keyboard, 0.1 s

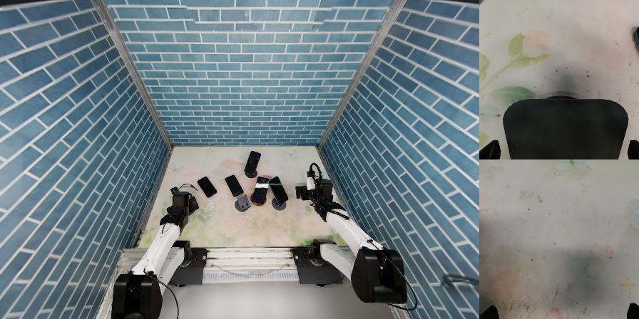R 363 754 434, 1 63 78, 99 -9 6, 93. L -300 798 352, -29 73 62, 89 -4 46, 93. Camera 871, 0 77 64, 100 0 0

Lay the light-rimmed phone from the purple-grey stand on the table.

R> a19 r11 s5 k2 q4 L> d2 r8 s11 k1 q1
